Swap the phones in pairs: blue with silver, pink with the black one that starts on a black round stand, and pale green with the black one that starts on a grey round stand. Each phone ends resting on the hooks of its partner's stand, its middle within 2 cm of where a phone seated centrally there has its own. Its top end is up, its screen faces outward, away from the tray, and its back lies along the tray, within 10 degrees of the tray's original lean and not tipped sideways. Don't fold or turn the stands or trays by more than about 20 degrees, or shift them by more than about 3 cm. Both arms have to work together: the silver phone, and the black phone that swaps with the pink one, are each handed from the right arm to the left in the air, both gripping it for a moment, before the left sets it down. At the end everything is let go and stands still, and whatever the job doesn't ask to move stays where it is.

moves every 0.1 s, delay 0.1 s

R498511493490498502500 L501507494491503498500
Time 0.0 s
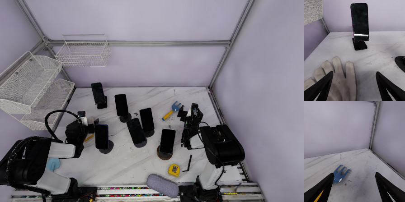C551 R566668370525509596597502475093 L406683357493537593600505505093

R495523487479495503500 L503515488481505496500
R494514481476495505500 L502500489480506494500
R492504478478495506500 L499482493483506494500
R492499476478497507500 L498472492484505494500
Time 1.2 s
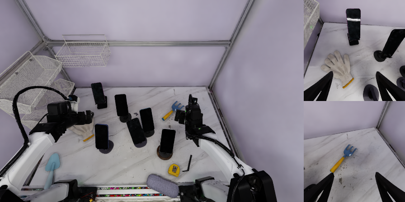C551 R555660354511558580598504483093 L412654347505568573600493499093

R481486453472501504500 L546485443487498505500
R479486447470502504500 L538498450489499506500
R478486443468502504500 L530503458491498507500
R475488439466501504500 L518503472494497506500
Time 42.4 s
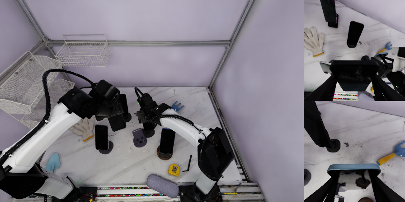C551 R498662354481581556595501531071 L458633338505585552595479525071

R518454489497496498490
R528443484498496499490
R536427476501498502490
R539417470505500505490
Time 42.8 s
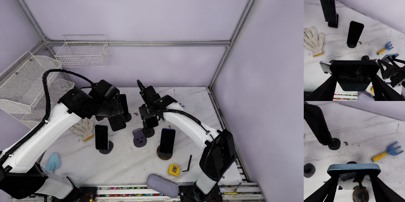C551 R503651353482584552594500534071 L458633338505585552595479525071

R538424457507500506490 L504503502501496502490
R538437448506499505490 L508506505503492504490
R540461439505498503490 L526515509502492507490
R543481434503498501490 L543520512502493509490
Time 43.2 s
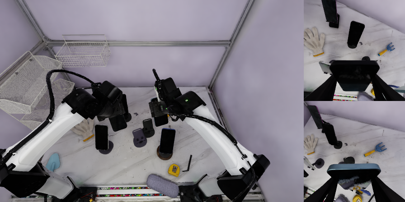C551 R515628340476577559594504534071 L459635339501585553595482527071

R544501435501498500490 L553521516503494509490
R542508439501499500490 L553521516503494509490
R535509451503499501490 L541516515504493508490
R529507461504500502490 L532511514505493508490
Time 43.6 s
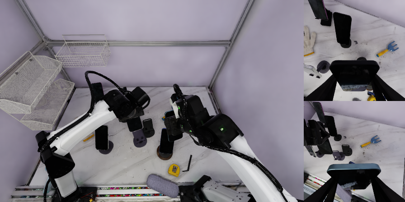C551 R528626321475576560594504535071 L477643343493585553596490527071

R519502475504500503490 L524510513506494507490
R511499485504500503490 L522511514507494507490
R504498494503500502490 L523514517509496507490
R500498499 L525516522511498507490
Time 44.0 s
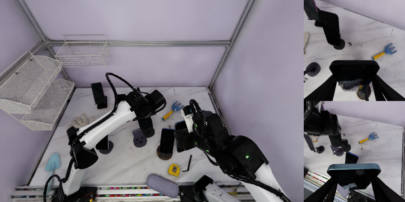C551 R538627309473572564594505535071 L492649349487581558595493531071

R498499502 L516520521510499509490
R498498502 L509522520509499509490
R498498502 L496519514506499509490
R499498503 L488516508503499510490
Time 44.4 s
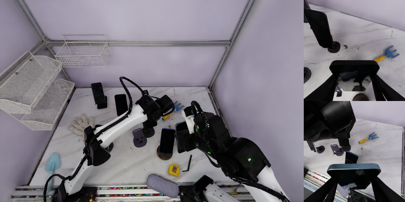C551 R538627309472572564594505535071 L498656354482576563595497531071

R499498503 L488511504502500508490
R499498503 L492500502503500505490
R498497502 L494494503503500502490
R498497502 L494489503503500501490
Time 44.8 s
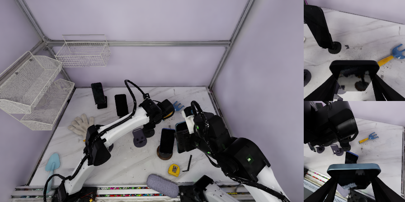C551 R538627309472572564594505535071 L497663354478575563595504530071

R499497502 L494489502503500501490
R500498502 L493489501503499502490
L493489501503499501490
L494489500
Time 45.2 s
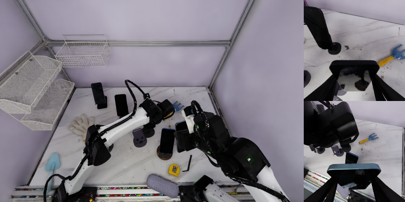C551 R538627309472571565594505535071 L497663355477574564595504530071

L495491500
L498495500
hold
L500503500
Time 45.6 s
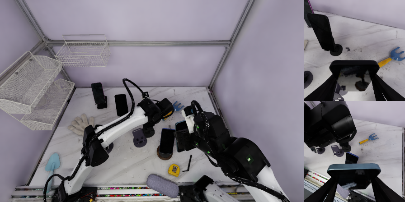C551 R537627309472571565594505535071 L496659355477572565595503530071

L500504500
L500503500
L500503500
L500503500
L500503500
L500503500
L500503500
L500503500
L500503500
L501503500
L501503500
L501503500
L501503500
L504505499500500499490
L507507498501500498490
L508512497
L508515496
L507515495
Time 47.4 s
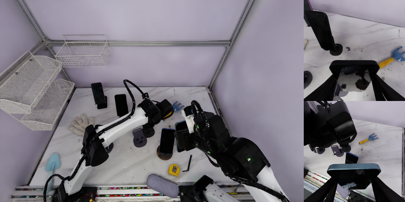C551 R538627309472571565594505535071 L495662355476572565595504531071

L506513494501500497490
L507505493502501497490
L506498493502501497490
L506498493501501497490
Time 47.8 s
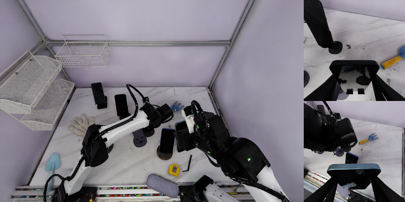C551 R538627309472571565594505535071 L495668354474572564595506531071

L506498493
L506498494
L506498494
L506498494
L506498494
L505498494
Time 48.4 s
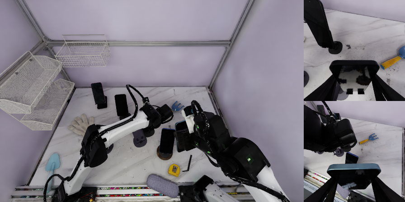C551 R538627309472571565594505535071 L495668354474572565595506531071

L504499495
L502499497
hold
hold
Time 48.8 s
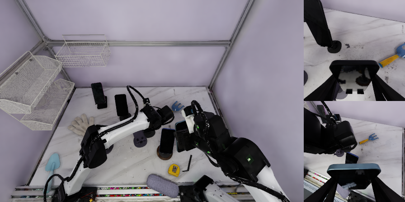C551 R537627309472571565594505535071 L496668352476572565595505530071

hold
hold
hold
hold
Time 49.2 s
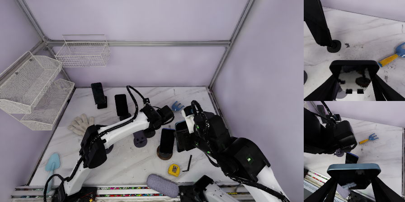C551 R537627309472571565594505535071 L496668352477572565595504530071

hold
L499498501
L499498501500500500523
L499498501500500500523
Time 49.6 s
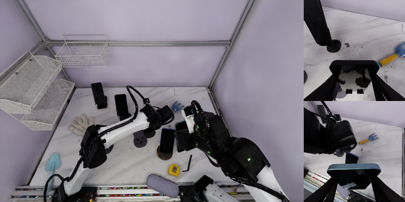C551 R537627309472571565594505535071 L497668352477573565595504530074

L499498501500500500516
L500500500
hold
hold
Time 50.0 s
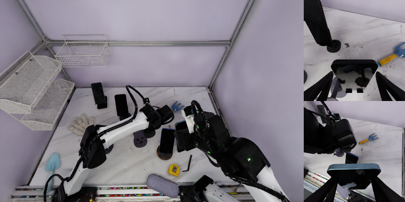C551 R537627309472571565594505535071 L497668352477573565595503530092

L496495496499499503500
L493489490497499505500
L505475495499502501500
L519468499502506496500
R494500506500504501490 L507464505504509494500
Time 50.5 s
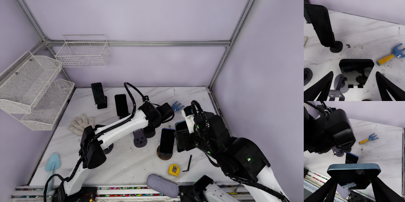C551 R537627309472571565594505535071 L497660351479572566595501530092

R488500512501508503490 L488467508504511495500
R468508517498507502490 L469469511506513497500
R452514521496506500490 L461462519510514494500
R438519524495505499490 L456467526513515495500
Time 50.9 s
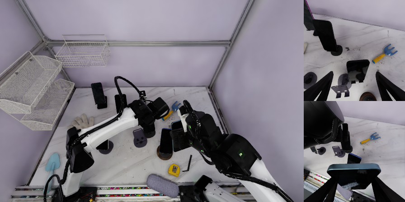C551 R534628310472572564594506534071 L494652350487572568598498521092

R434518526495505499490 L456477528514517497500
R433513529498505500490 L453491532514517501500
R435509531501504501490 L450497535514517502500
R438512536503502500490 L449499536513516503500
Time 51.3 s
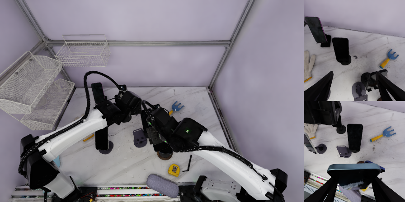C551 R509641318478583552594503535071 L469645356496565576599494510092

R441518540503500498490 L449497535513514502500
R452523543504500496490 L457496530512512502500
R459525545505499495490 L464497525511510501500
R472522539506499496490 L478497519509508501500
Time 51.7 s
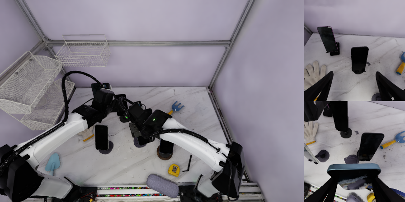C551 R491651329481584550593500536071 L447647364499560580600497503092

R480520534506499496490 L486498515507506500500
R490513525505500497490 L497496512506505500500
R494508518505500497490 L502496509505504499500
R496501512504501498490 L504495507505503499500
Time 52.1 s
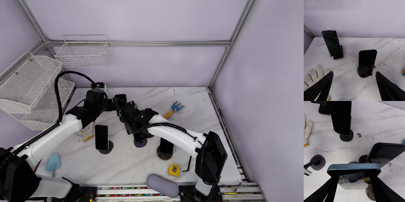C551 R484660336484585550593496537071 L441648367501558582600499500092

R498497509504501499490 L503497506504503499500
R500497507503501499490 L502497506504502499500
R500497506503501498490 L502497506504502499500
R501497506503501498490 L502497505503501499500
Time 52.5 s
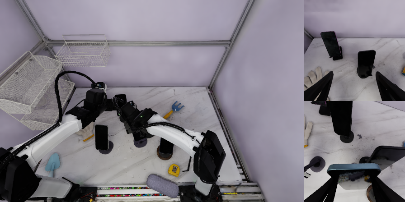C551 R483661338483584551593496538071 L441648367503556582600498498092

R501497506503501498490 L501498504
R501498505502501498490 L501499503
R500498504
L500502500
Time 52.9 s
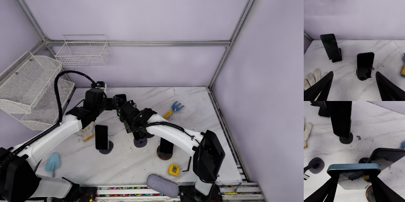C551 R483660339484583553593494537071 L442646369504554584600498497092

L500503500
R502501498 L500503500
R502502498 L500503500
R502501498 L499503500
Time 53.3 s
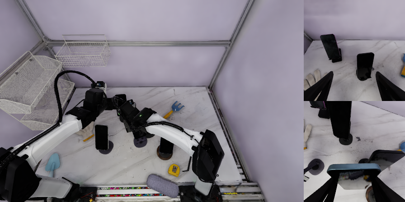C551 R483660340485583554593494536071 L442646369504554584600497497092

R501501498 L500503500
R501501498 L500503500
L500503500
L500503500
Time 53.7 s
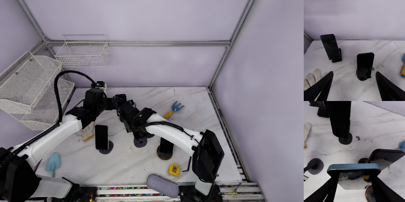C551 R484660339485583553593493536071 L442646369504554584600497497092

L500503500
L500503500
L500502500
hold
hold
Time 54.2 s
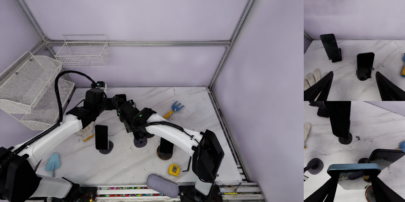C551 R484660339485583553593493537071 L442647369504554584600498497092

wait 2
R498503501501500501490
R497506502502500502490
R498511501
R500515500
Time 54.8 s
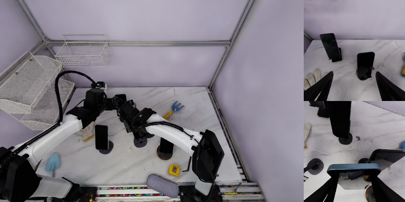C551 R483661339485583554593493536071 L442647369504555584600498497092

R500514498
R500512496501500502490
R500509495
R501506494501499501490
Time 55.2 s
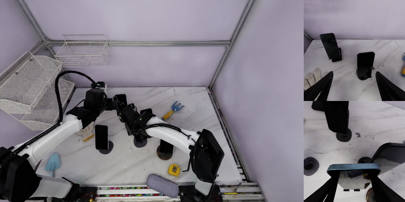C551 R485667338487584552593492537071 L442647369504555584600498497092

R499500495
R499498496
R500498496
R500498496
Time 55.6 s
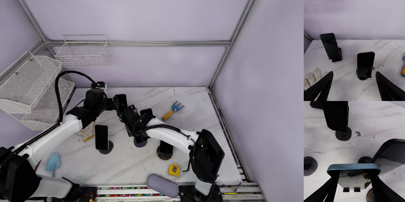C551 R485669338487584553593492537071 L442647369504555584600498497092

R500498496
R500498497
R499498498
R499499498
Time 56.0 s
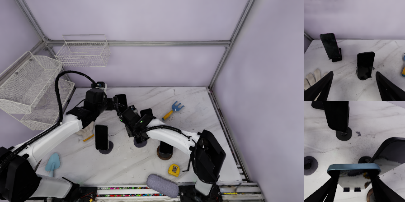C551 R485669337486583553593492537071 L442647369504555584600498497092

R500499499
hold
hold
hold
